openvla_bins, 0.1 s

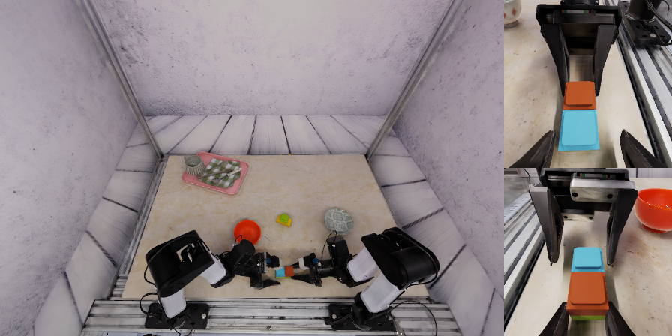R 158 386 813, -93 24 27, -1 -76 65, 30. L 88 387 803, 88 34 35, -2 74 -67, 60. Camera 895, 0 -65 -76

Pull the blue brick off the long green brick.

128 128 128 128 128 128 0 128 128 128 128 128 128 57
